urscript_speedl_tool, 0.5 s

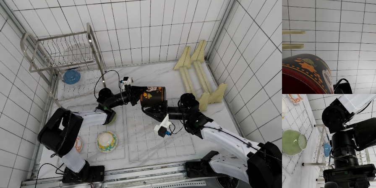R 15 635 320, -98 17 15, -14 -97 21, 14. L 3 609 423, 95 -15 28, -17 -99 2, 9. Camera 864, -2 83 55, 100 3 0

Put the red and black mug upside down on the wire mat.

speedl(in_tool([0.001, -0.002, -0.001, 0.01, 0.00, 0.01]), a=5) # right
rq_move(255) # right
speedl(in_tool([-0.006, -0.010, -0.015, -0.01, -0.05, 0.01]), a=5) # left
rq_move(112) # left
